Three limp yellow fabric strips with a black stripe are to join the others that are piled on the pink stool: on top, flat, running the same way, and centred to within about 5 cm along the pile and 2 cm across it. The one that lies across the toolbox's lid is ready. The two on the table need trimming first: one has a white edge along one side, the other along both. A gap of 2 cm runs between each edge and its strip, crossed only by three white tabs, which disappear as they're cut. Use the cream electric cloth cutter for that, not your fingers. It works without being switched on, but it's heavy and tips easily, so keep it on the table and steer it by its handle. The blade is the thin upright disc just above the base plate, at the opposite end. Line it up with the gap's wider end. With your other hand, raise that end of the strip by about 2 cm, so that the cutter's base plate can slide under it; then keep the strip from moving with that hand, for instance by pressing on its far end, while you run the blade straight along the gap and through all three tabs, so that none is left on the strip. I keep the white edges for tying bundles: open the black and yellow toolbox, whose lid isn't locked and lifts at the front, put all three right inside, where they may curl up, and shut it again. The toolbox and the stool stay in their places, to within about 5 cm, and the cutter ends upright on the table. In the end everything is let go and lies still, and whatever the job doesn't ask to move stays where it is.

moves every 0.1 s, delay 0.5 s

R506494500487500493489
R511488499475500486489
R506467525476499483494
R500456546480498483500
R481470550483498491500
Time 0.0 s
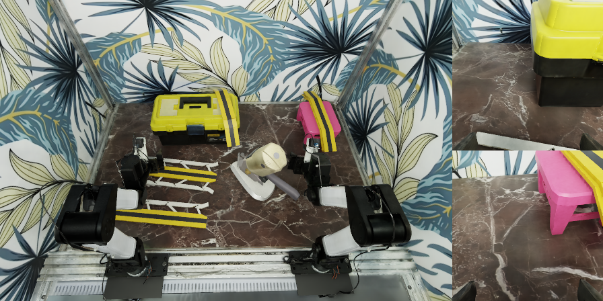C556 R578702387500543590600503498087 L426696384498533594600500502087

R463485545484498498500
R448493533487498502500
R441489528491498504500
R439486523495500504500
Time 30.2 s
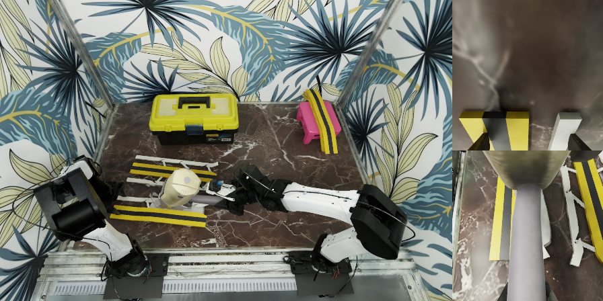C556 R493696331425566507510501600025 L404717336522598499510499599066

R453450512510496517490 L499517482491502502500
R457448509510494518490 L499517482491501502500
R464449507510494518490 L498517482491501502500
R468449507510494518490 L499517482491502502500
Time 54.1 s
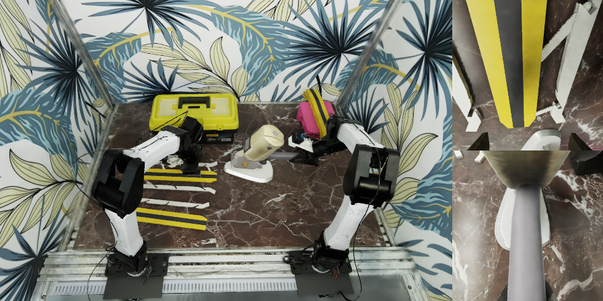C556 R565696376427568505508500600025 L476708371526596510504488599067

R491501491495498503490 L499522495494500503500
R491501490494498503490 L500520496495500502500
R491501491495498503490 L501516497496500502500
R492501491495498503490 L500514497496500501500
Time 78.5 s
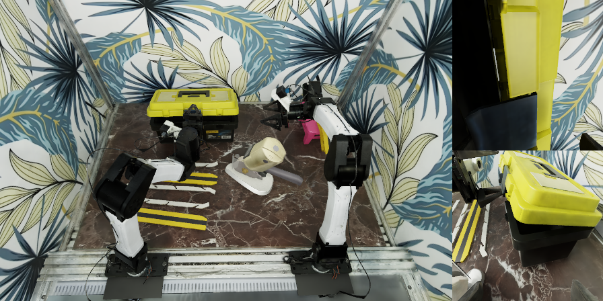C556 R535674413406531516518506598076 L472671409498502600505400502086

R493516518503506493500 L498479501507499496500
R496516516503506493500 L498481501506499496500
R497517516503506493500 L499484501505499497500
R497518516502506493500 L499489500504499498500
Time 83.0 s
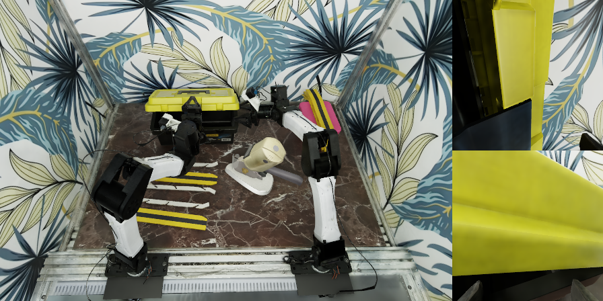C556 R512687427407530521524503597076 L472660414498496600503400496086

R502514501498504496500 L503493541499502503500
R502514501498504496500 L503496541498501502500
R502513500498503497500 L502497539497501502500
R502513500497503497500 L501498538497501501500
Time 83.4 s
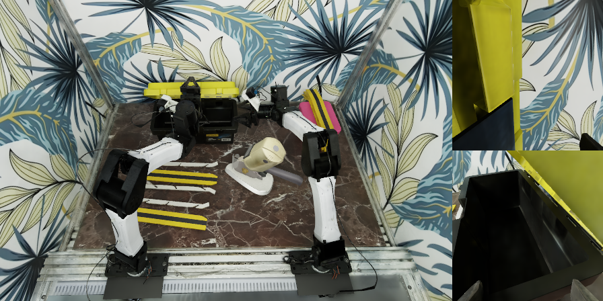C556 R512687427407530522524504597076 L471647425498491600502400491086

R502514500497503496500 L500498534498501501500
R502513500497503496500 L499500531498501501500
R502513500497503496500 L496504521500499499500
R502514500497503496500 L494505512502498497500
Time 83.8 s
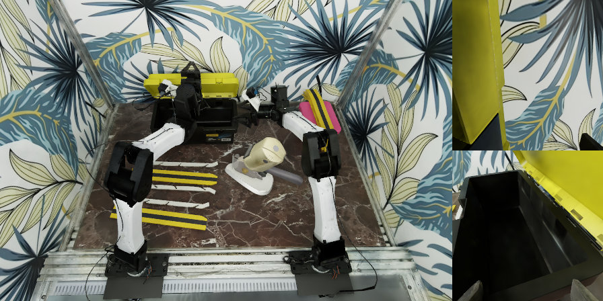C556 R512687427407529522524503597076 L471643436498489599502401489086

R502514500497503496500 L494511491499497497500
R502514500497503496500 L494516475496497497500
R502513500497503496500 L494521465492498499500
R502513500497503496500 L496509459492498499500
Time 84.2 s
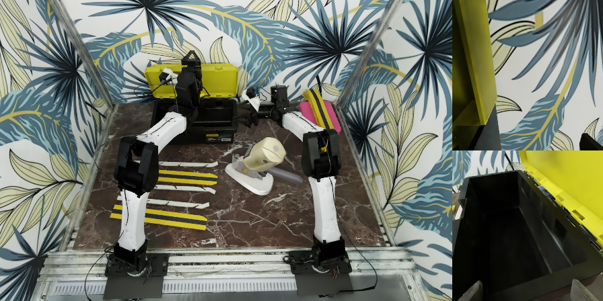C556 R512687427407529522524503597076 L471640446498488599502401488086

R502513500497503496500 L500490464497500498500
R502513500497503496500 L502487470
R502513500497503496500 L502494480498500499500
R502513500497503496500 L501502486497500500500
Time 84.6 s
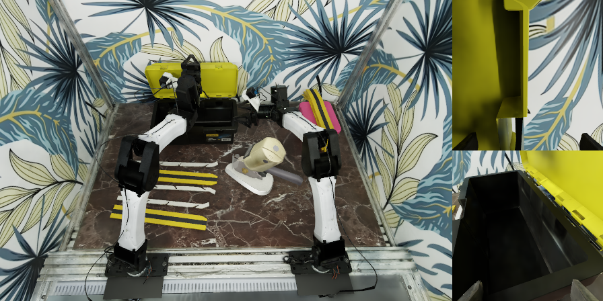C556 R512687427407529522524503597076 L469649443496494600503400495086

R502513500497503496500 L501504491
R502513500497503496500 L501503492
R502513500497503496500 L500500493
R502513500497503496500 L500499493
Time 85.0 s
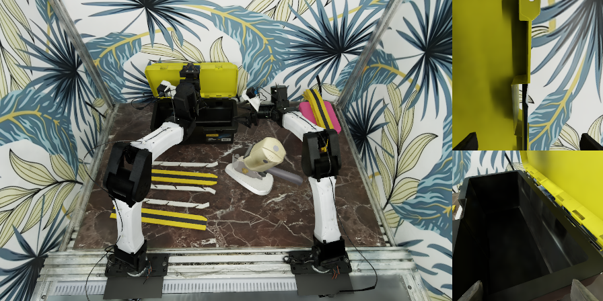C556 R512687427407529522524503597076 L470645434497495600502400495086

R502513500497503496500 L500499493
R502513500497503496500 L500499495
R502513500497503496500 L500500497
R502513500497503496500 L500504499
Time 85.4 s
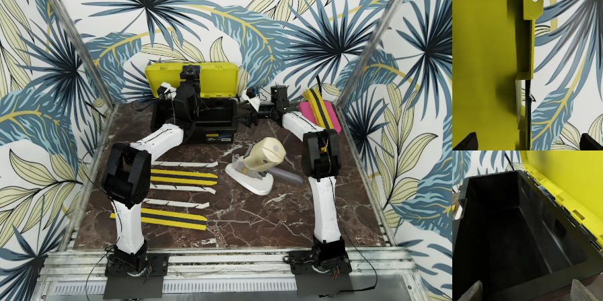C556 R512687427407529522524503597076 L470646434497496600502400496086

R502513500497503496500 L500506500
R502513500497503496500 L500504501
R502513500497503497500
R502513500497503496500
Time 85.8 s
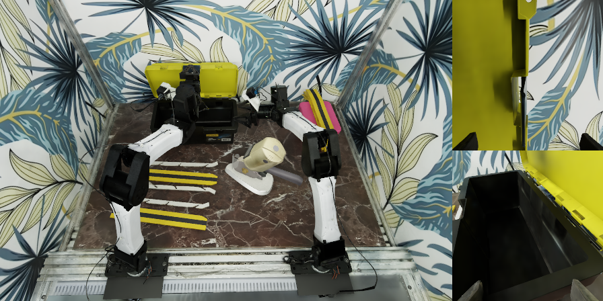C556 R512687427407529522524503597076 L470645432497496600502400496086

R502513500497503496500
R502513500497503497500
R502513500497503497500 L507525482488507503460
R502513500497503496500 L513550463475514507460
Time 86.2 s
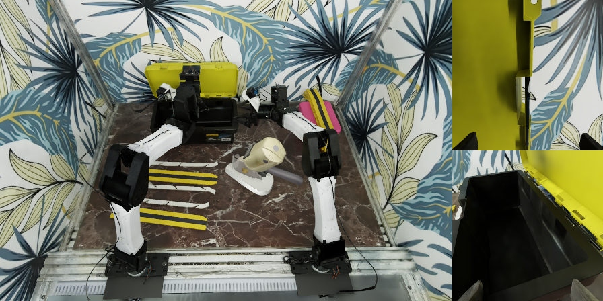C556 R512687427407529522524503597076 L470646432497498600502400498086

R502513500497503496500 L512571465463520513473
R502513500497503496500 L510576477458523515495
R501513500497502496500 L501576486457524516500
R502513500497503496500 L492578486455525518500
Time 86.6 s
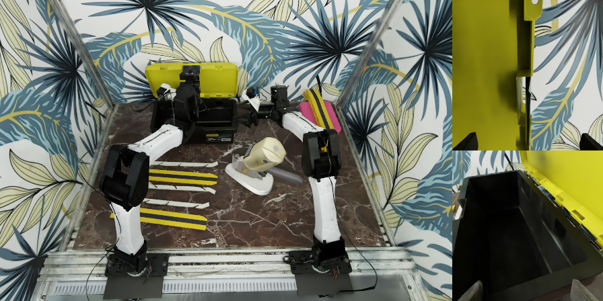C556 R512687427407529522524503597076 L470647431497499600502400499078

R502513500497503496500 L487573472454524513500
R502513500497503496500 L488570456451524507500
R502513500497503496500 L488557436448518498500
R502514500497502496500 L487542427448511491500
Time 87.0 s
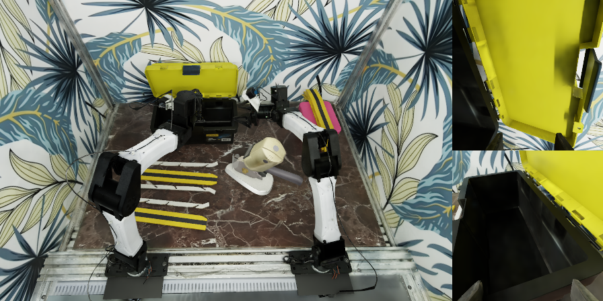C556 R512687427407529523525503597076 L474662422512530595513405528043

R502513500497502496500 L482534425449501491500
R502513500497503496500 L478530426450493493500
R502513500497503496500 L473530440457486501500
R502513500497503496500 L469533453463482509500
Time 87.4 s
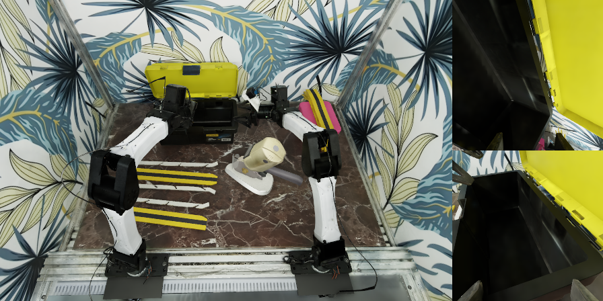C556 R512687427407529523525503597076 L468675416525565572529424558043

R502513500497502497500 L468543465468481515500
R502513500497502496500 L466552473471480519500
R502513500497503496500 L469559484477482519500
R502513500497503496500 L473560494483484519500
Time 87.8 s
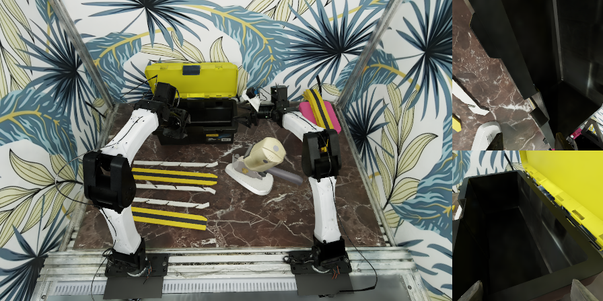C556 R512687427407529523525503597076 L463681398532586539525453585043

R502513500497502496500 L479558498490487515500
R502513500497502497500 L484557497494491512500
R501513500497502496500 L490552492496495508500
R501513500497502496500 L495546492497499504500
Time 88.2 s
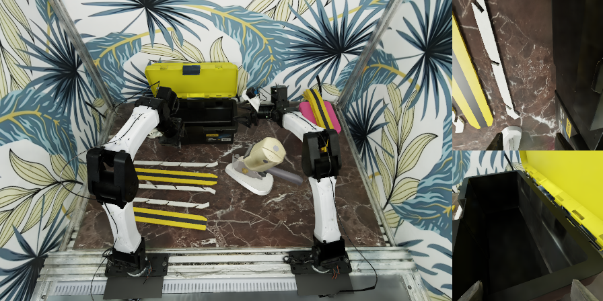C556 R512687427407529523525503597076 L457690389519596518513479597043

R502513500497503496500 L496540490493500503500
R502513500497503496500 L495536488490500503500
R502513500497502497500 L495532489489500503500
R502513500497502497500 L495530489489500503500
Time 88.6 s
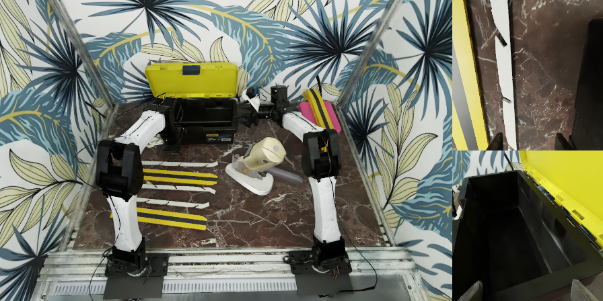C556 R512687427407529523525503597076 L452705388505599512504488599043

R502513500497503496500 L496525490490499503500
R501513500497502496500 L496521491492499503500
R502513500497502496500 L496516492493500502500
R502513500497502497500 L496513493494500502500
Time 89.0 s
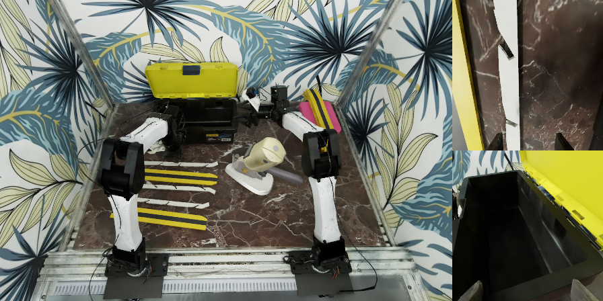C556 R512687427407529523525503597076 L452713386504600509504491600043

R502513500497503497500 L496513493494500502500
R501513500497502496500 L496513493494500502500
R502513500497502496500 L496513492494500502500
R502513500497502496500 L496513492494500502500
